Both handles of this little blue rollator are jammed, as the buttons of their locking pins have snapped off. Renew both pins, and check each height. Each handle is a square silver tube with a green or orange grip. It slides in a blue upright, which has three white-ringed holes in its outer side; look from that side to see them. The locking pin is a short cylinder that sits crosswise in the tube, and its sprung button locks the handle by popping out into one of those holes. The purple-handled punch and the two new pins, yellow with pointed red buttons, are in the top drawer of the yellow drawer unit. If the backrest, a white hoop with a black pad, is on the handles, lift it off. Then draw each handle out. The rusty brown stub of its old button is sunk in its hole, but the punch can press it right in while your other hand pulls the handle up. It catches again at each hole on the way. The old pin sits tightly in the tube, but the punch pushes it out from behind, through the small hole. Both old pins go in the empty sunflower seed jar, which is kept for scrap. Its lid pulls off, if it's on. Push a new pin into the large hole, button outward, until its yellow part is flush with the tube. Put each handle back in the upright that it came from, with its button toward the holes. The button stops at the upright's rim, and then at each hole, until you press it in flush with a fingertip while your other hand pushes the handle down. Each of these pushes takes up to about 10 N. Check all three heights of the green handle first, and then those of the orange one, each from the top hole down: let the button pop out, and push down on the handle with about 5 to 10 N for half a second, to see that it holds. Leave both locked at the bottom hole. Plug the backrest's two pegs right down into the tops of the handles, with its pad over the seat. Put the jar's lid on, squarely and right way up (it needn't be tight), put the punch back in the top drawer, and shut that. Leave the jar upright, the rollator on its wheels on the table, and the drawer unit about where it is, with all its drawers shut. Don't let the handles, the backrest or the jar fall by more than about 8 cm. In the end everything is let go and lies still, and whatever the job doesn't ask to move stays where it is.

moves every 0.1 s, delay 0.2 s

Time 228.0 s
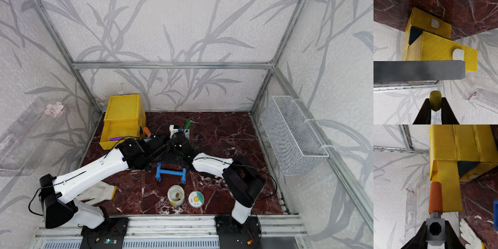C551 R458670367416514553515599499022 L438662353451552570422511438014

L502496503
L502497502
L502497501
L502497501
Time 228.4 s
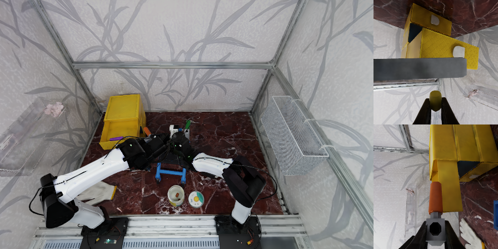C551 R458670367416514553515599499022 L438662354450550571422511438014

L501497501
hold
hold
hold
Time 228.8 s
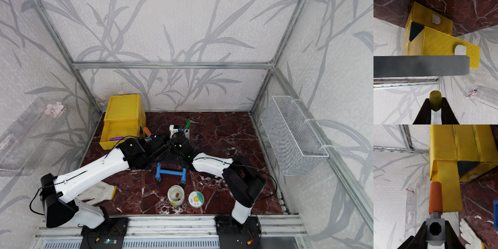C551 R458670367416514553515599499022 L438661354450549572422512438013

hold
L499497502499500501500
L499494503
L498491505
L497491505499500500500
L496494503
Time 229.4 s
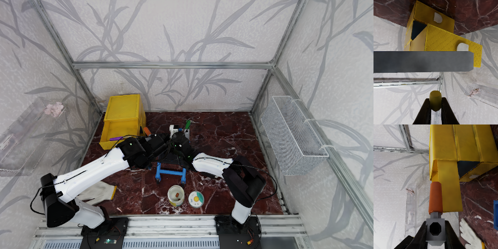C551 R458670367416514553515599499022 L439659355451549572422513439013

L495498502
L496502500
L496503500
L496503500
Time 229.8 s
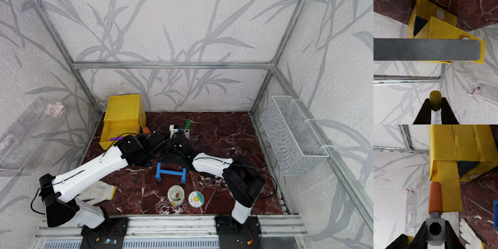C551 R458670367416514553515599499022 L439657356452549573421513439013

L496503500
L497503499
L498503499
L499503499
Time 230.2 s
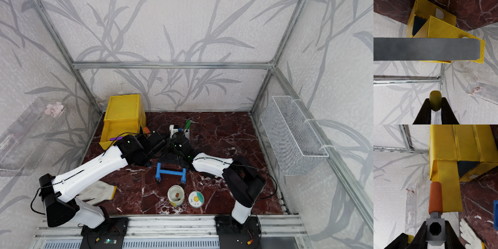C551 R458670367416514553515599499022 L438657356451549573422513439013

L500502499
L500502499
hold
hold
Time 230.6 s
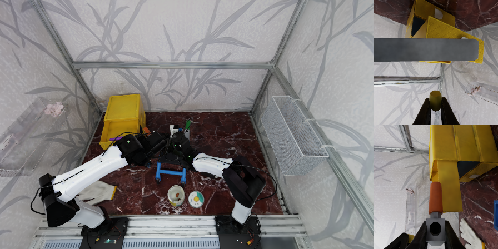C551 R458670367416514553515599499022 L438657356451549572422512439013

hold
L502505500499500499500
L503509501499501498500
L503512501
L503515500498501498500
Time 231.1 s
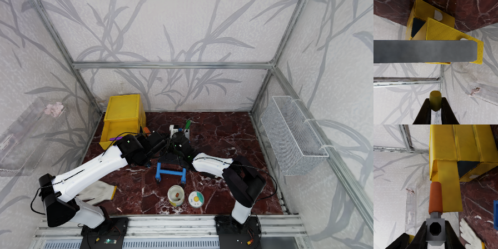C551 R458670367416514553515599499022 L438658356451550572422512439013

L502509500
L502507501500500497500
L502507501500500497500
L501508500
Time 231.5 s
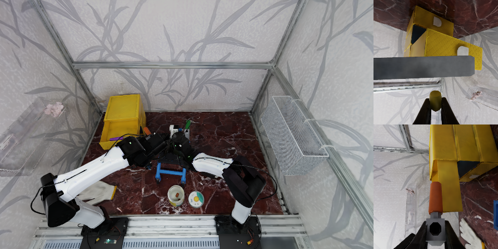C551 R458670367416514553515599499022 L439662356452552571421510439013

L501508500
L500508500499500498500
L500506500
L500504500
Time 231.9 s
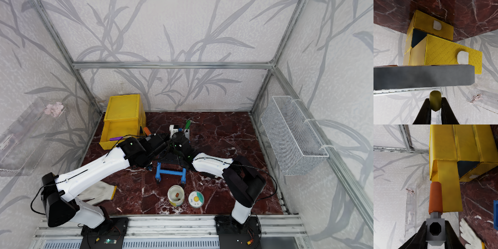C551 R458670367416514553515599499022 L439664356452553570422510439013

L500502500
hold
hold
hold
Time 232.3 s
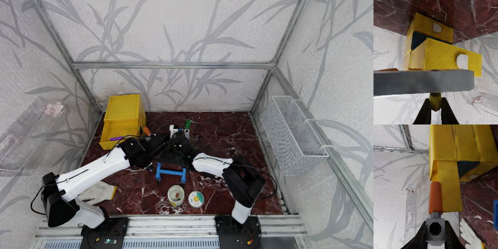C551 R458670367416514553515599499022 L439665356453555569422510439013

hold
hold
hold
L499498499
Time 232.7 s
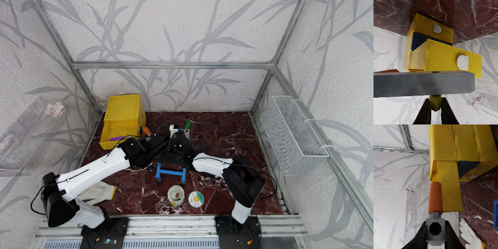C551 R458670367416514553515599499022 L439666356453555569422510439013

hold
hold
hold
hold
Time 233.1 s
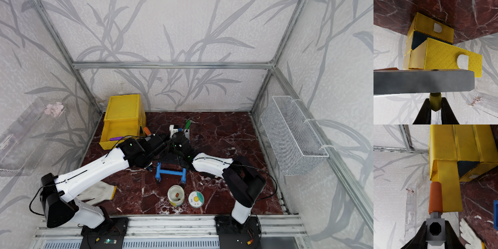C551 R458670367416514553515599499022 L439665356453554570422511439013

L501503500
L502504500501500499500
L502506500
L503506500
L503504502
R500498500 L502502503500500500500
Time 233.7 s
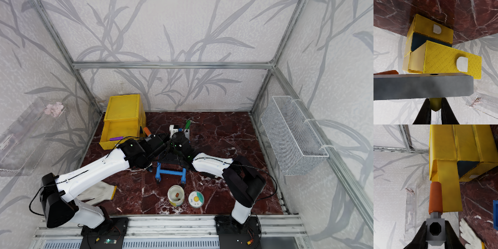C551 R458670367416514553516599499022 L439667356453555570422511439013

R500497500 L500501504501500500500
R500497500 L498500505
R500497500 L498500504505498502500
R500497500 L498499502508497504500
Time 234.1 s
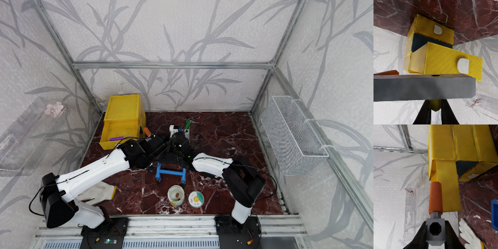C551 R458671367416515553516599498022 L439668356454554570422512439013

R500497500 L498498500510497506500
R499496499 L499497499512497508500
R499496499 L500499498513497510500
R499496499 L501500498515497511500
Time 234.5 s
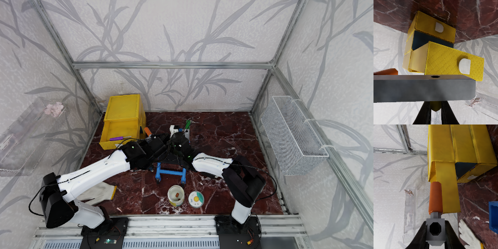C551 R458671368417515554516599498022 L439668357452550572422514439013

R500496500 L501503499511497510500
R500497500 L502506500506498508500
R500496501 L502505500503499506500
R500496501 L502505500501500504500
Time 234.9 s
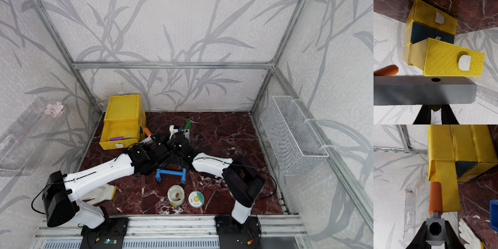C551 R458671367416515553516599498022 L439669356448539576422515439013

R500496500 L502505500500500504500
R500496500 L502505500500500504500
R500497500 L502505499500500504500
R500497500 L502505500500500504500
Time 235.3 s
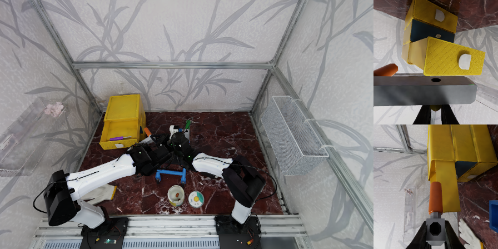C551 R458671367417515553516599498022 L439669356447537576423516439013

R500497500 L501504500499500503500
R500497500 L500504499
R499496499 L501504499
R499496499 L501503499
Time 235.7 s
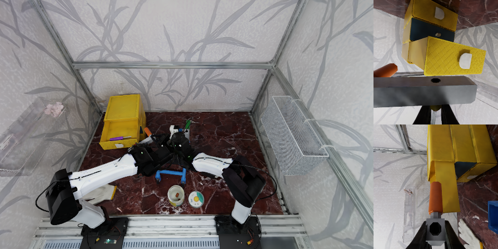C551 R458671368417515553517599498022 L440669356446534577422514439013

R499496499 L500503499
R499496499 L500502499
R499496500 L500502499
R499496500 L500502499
